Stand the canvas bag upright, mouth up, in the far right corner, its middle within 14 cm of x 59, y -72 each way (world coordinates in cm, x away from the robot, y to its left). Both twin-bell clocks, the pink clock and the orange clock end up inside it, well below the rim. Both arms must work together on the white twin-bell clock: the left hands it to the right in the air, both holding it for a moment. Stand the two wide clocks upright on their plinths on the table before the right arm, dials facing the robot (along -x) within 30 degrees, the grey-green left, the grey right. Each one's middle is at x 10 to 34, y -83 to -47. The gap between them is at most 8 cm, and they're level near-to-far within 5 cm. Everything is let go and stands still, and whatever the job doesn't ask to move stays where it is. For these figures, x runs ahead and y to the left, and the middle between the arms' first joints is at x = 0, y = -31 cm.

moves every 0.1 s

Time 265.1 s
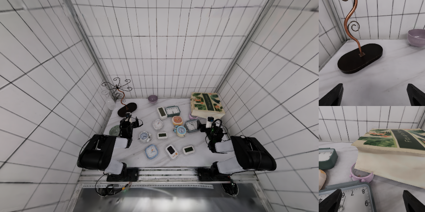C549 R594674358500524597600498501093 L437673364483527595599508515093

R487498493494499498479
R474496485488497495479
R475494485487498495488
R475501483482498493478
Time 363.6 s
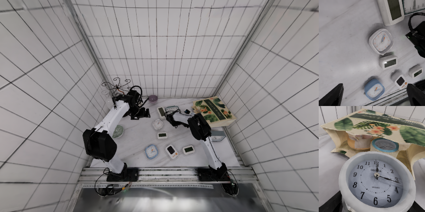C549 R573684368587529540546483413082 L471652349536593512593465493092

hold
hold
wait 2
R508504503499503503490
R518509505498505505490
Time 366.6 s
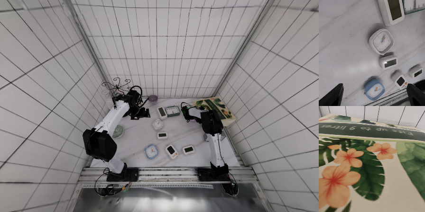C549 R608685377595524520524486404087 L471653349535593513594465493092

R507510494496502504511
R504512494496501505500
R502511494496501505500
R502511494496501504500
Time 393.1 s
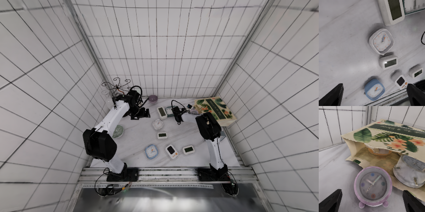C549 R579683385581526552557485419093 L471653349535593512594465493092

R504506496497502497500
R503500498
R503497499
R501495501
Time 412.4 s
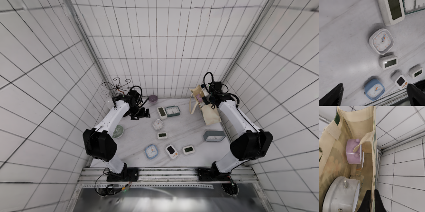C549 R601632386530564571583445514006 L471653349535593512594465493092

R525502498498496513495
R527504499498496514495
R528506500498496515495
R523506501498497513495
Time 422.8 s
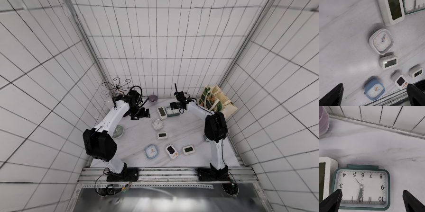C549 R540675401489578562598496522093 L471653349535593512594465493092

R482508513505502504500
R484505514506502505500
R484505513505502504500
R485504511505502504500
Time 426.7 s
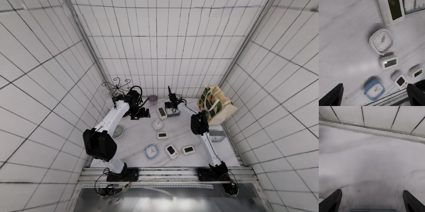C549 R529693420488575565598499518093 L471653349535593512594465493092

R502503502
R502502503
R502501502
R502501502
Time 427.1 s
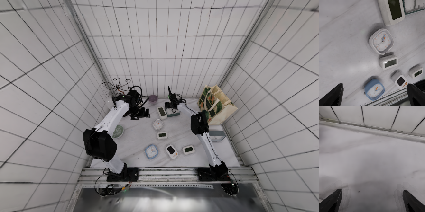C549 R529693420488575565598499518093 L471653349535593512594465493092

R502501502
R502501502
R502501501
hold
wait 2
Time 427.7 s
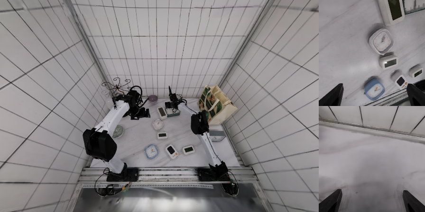C549 R530694420488575565598500519093 L471653349535593512594465493092

hold
hold
R499500497
R500500494
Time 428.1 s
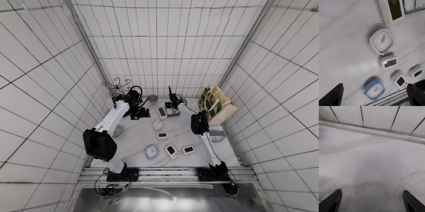C549 R530694421487574566598500519093 L471653349535593512594465493092

R501500490
R502500485
R503500484497500498500
R503500486496500498500
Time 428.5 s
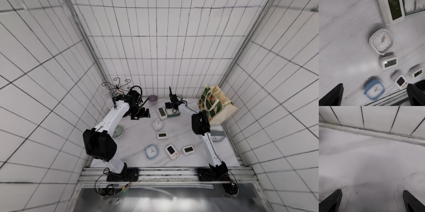C549 R530693420486572568598500520093 L471653349535593512594465493092

R503501488496501498500
R503501488495501498460
R504501489495501498460
R505501489495501498460
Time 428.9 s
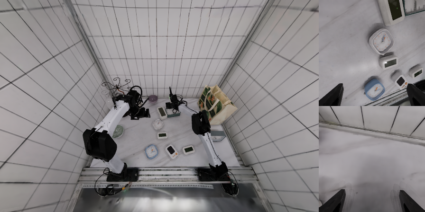C549 R530694420486571569598500520082 L471653349535593512594465493092

R504501489495501498460
R504501489495501498460
R504500491496501498490
R502500494497500498490
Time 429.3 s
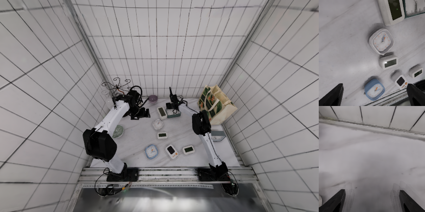C549 R531694418487574566598500519082 L471653349535593512594465493092

R501499497
hold
R499498501
R499498501
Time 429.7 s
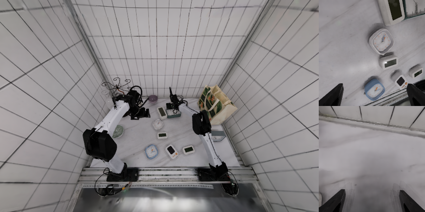C549 R532694417488575565598500518082 L471653349535593512594465493092

R499497502
R499497502
R499497502
R499498502
R499498502
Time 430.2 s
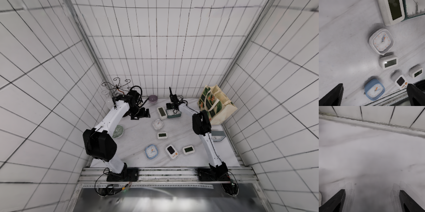C549 R532694417488576564598499519082 L471653349535593512594465493092

R499498502
R499498502
R499498502
R499498502
R499498502
R499498502
R499498502
R499498502
R499498502
R499498502
R499498502
R499499502
R499498502
R499498502
R504485496
R508472491
R512461486
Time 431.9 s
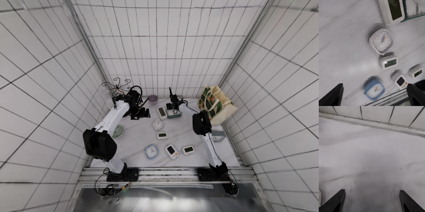C549 R532694415489577563598498519082 L471653349535593512594465493092

R514449484
R515437487504501503490
R515435488504501504490
R517443487503507509490
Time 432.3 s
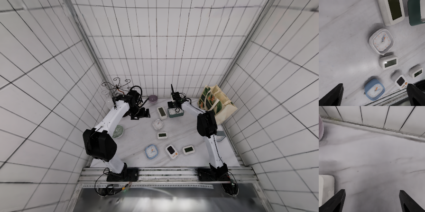C549 R535680410489576564598498520082 L471653349535593512594465493092

R520455486501512513490
R524468486499517517490
R524474489499520519490
R523475491499522521490 L507499501507499496500
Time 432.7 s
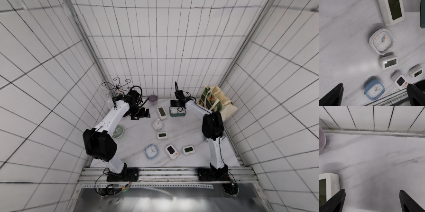C549 R541673406490576564600508506082 L471653349535593513594465493092

R520472491500523522490 L514499503514497493500
R520469491501523523490 L520496504520496490495
R520468491501523523490 L527487509526495487495
R521468492502523524490 L531483515529495486493
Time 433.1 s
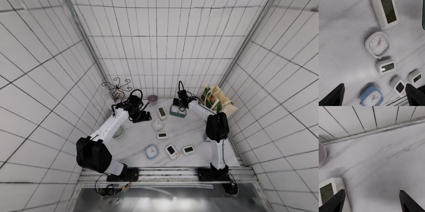C549 R545670403492576565597521488082 L474656347539589523592462492089

R521469492502523524490 L532483518529494485500
R520471491501523524490 L536483521529493486493
R519470492502523524490 L538482523530492486495
R518470492502523524490 L542479524531492486492
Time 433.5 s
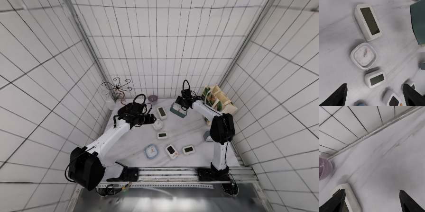C549 R551664401494575566586538465082 L487656347549575545587453485079

R519472490501523524490 L543475525532491485494
R519472490501523523490 L544472526532490484492
R520474489500522523490 L545469526533489484495
R515478491501517518490 L531469524526490487500
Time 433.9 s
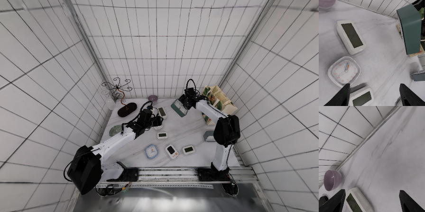C549 R556660399495574567571550451082 L499656349553559560583449477071

R514479491501516518490 L531470523525490487500
R514480490501517518490 L532475522524490487500
R513482491501515517490 L528482517521491489500
R514480491501515517490 L534483514521492489500
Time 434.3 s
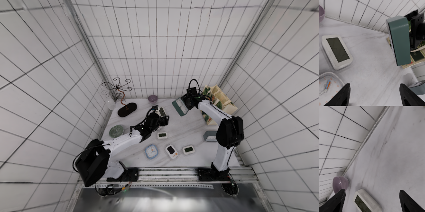C549 R560657396497574567555558440082 L512653353555541573579447470071

R515478491501516518490 L534477515522491487500
R514479491501515517490 L532476514522492487500
R514479491501515517490 L534476513522492487500
R513480490501515518490 L535472514523491486500
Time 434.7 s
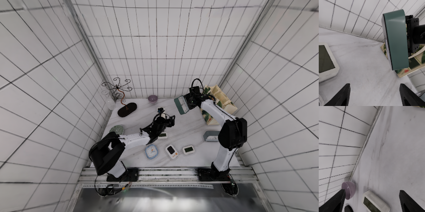C549 R563654395498574568542562434082 L522654354554528579577446466071

R512482490501514517490 L534470513523492487500
R513481490501515517490 L538466512523493486500
R513481490501515517490 L537462512524492485500
R513481490501515517490 L537463511523492485500
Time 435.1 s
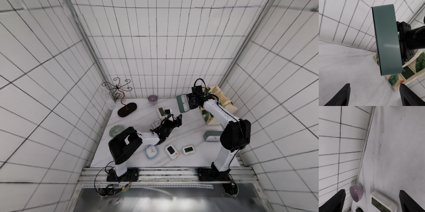C549 R567651393499574567523565428082 L537652358552507585574446459071

R509483492502511514490 L529469517518494489500
R505485494502507511490 L519473524512495492500
R502488495502504508490 L507475521509496494500
R502490496502502507490 L504480523506496496500
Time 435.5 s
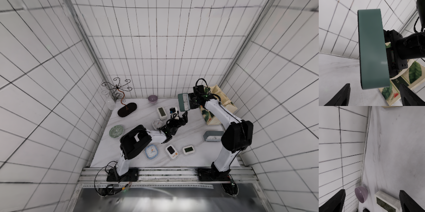C549 R568649392500574567515566426082 L546646362551495586571445455071

R501489497502502506490 L504489523504497498500
R502489497502501506490 L507494524503497499500
R502489498503501505490 L504499518
R501492498502501504490 L503502515
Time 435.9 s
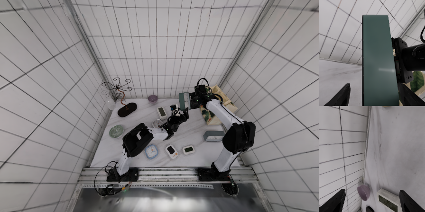C549 R569647391498574568511567427082 L548643367549492587570445456071

R499496500 L503502514
R498500502 L504500515
R499501503 L504501514
R499501503 L504501513
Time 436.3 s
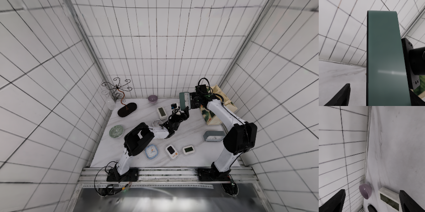C549 R569646391497573568509568427082 L549643370548492588571445456071

R500501503 L505501513
R500501502 L505501513
R500502502 L503501510
R500502501 L502502507
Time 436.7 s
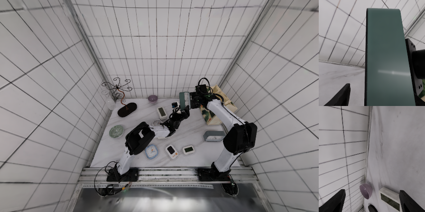C549 R569646391497573569509569428082 L550643372547492588571445457071

R500502501 L501502505501500501460
R500502501 L501502505501500501460
R500502501 L499503506501499501460
R501502500 L495506508500498501460
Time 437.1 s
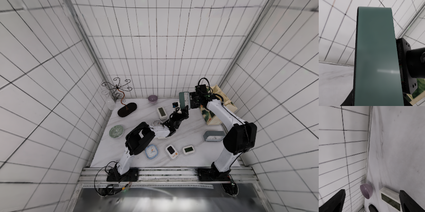C549 R568646391496572569509569428082 L552642372550491586570445454042

R501502500 L496506508500498501460
R501502500 L496506507500498501460
R500502499 L496506506
R500502498 L495505505
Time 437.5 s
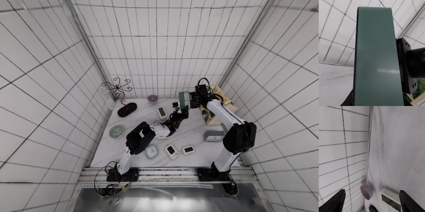C549 R569646392497572569509569428082 L552642372550491586569445454042

R500501498 L495505504
R500501497 L495504504
R500501497 L496504504
R500501497 L496504504
R500501497 L496504504
R500501497 L496504504
R500501497 L496504503
R500501498499499499514 L496504503
R500501498499500499512 L496504503
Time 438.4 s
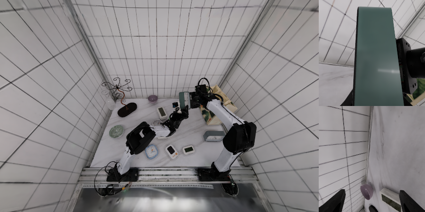C549 R569646392497572569509569428082 L552642372550490586569445453042

R500501498499500499511 L496504503
R500498501 L504492495
R500496503 L516475482504507494490
R500495504 L520469479506508492490
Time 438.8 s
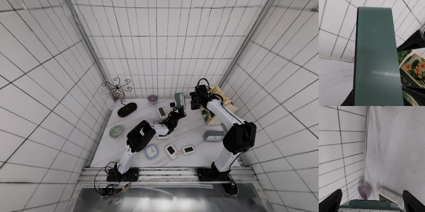C549 R569648391497574567509567426093 L546651378543499591578449463042

R501487496 L517470482506508492490
R501480488 L509471489505505493490
R502472480 L501475497504503494490
R503469475 L497480500503501495490
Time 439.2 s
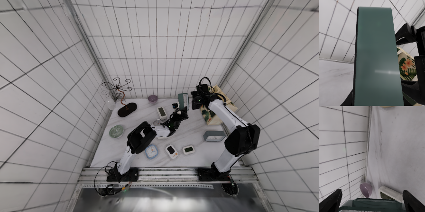C549 R570642388497573569509569428093 L551646374548494587573447456042

R509472473 L488495492502504500490
R515478474 L480512485500508506490
R518483477 L476525482499509510490
R522482476 L480529483499511513490
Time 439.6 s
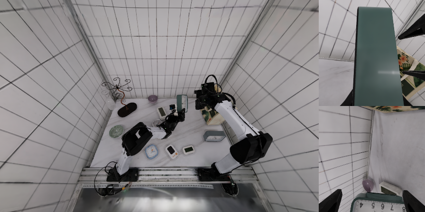C549 R573633380497572570509570429093 L545648368555496584571449451042

R526479475 L486529482500514514490
R521481479 L493524484500513513490
R511487486 L496523482500515514490
R502497492498497501500 L498525480500517516490
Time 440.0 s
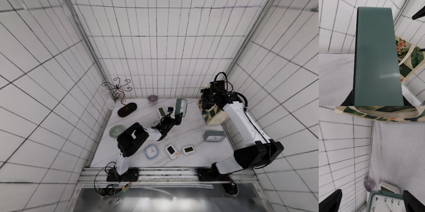C549 R580627375499571570508570429093 L542653363564501577569456443042

R498504496497497501500 L498530477499519519490
R499505498498498501500 L499534477498519522490
R500504499 L502537476498520523490
R500503500 L503538474497521524490
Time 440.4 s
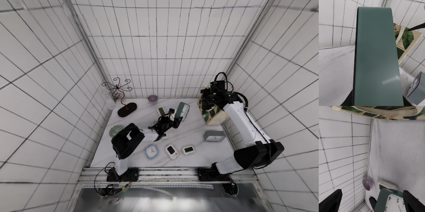C549 R579627375497572569510569428093 L542657355578512562562468428042

R500503500 L504539474497521524490
R500503500 L503540474496521525490
R500503500 L504538474496520525490
R500503500 L505534475496521524490
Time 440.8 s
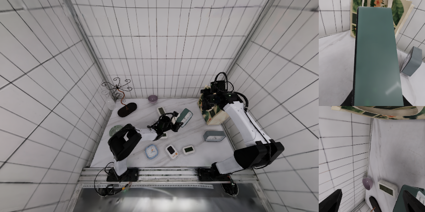C549 R579627375496572569510569428093 L544664348584527546553477418042

R500503500 L507528477497521523490
R500503500 L509523476498521522490
R500503500 L509522475498521523490
R500502500 L509523473497521523490
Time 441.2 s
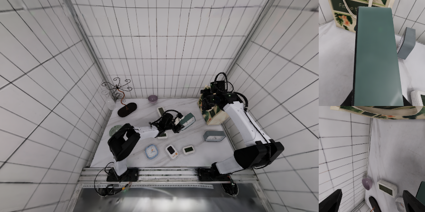C549 R579628374496573569510569428093 L547667343585544529538487409042

L510524471496522524490
L511528468495523525490
L511535468494523527490
L509544468492523528490
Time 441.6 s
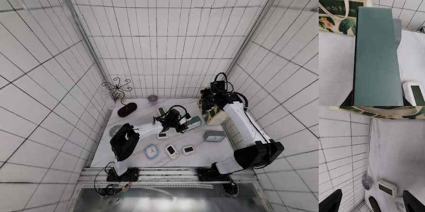C549 R579628374496573569510569428093 L553663338583554516523495403042

L506553467491522530490
L503554467491521530490
L498548471491516525490
L493547477491511519490
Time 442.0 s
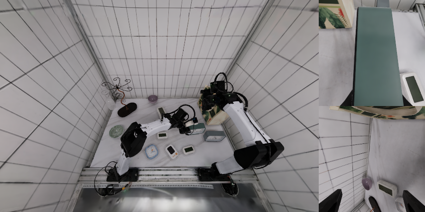C549 R579628374496573569510569428093 L559668333573569502505497400042

L488547483492506515490
L489545488492504512490
L492542490493503510490
L492541490493503509490
